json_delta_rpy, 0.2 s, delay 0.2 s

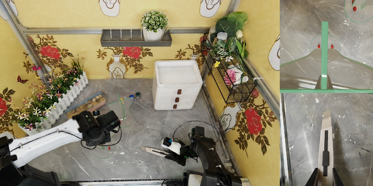R 149 -224 65, 15 67 -73, 95 -31 -8, 25. L 193 104 165, 27 9 -96, 18 -98 -4, 5. Camera -138 -71 894, 64 -2 -76, -2 -100 1

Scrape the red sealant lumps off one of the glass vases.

{"right": {"position": {"x": -7.0, "y": 24.5, "z": 2.1}, "rotation": {"roll": 0.6, "pitch": 1.9, "yaw": 0.8}, "grip": 0.00}, "left": {"position": {"x": 0.0, "y": 0.0, "z": -0.5}, "rotation": {"roll": -0.2, "pitch": 0.2, "yaw": 0.1}, "grip": 0.00}}
